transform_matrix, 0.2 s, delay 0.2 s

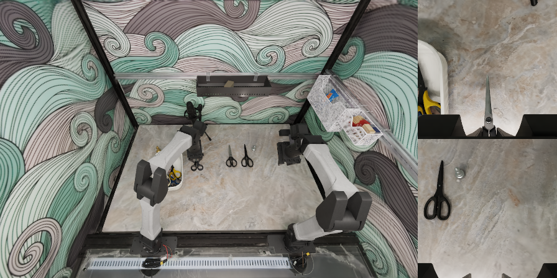R 317 -314 157, 40 0 -92, 0 -100 0, 41. L 362 124 120, 29 0 -96, 12 -99 3, 18. Camera -124 62 878, 65 -1 -76, -1 -100 0
right matrix: 0.916 0.005 0.402 0.317 0.004 -1.000 0.004 -0.314 0.402 -0.002 -0.916 0.157; gripper: 0.041
left matrix: 0.951 0.118 0.286 0.362 0.123 -0.992 0.000 0.124 0.284 0.035 -0.958 0.120; gripper: 0.018

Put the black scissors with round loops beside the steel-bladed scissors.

right matrix: 0.916 0.004 0.402 0.317 0.003 -1.000 0.003 -0.314 0.402 -0.001 -0.916 0.157; gripper: 0.040
left matrix: 0.943 0.029 0.331 0.399 0.044 -0.998 -0.036 0.084 0.329 0.048 -0.943 0.075; gripper: 0.000
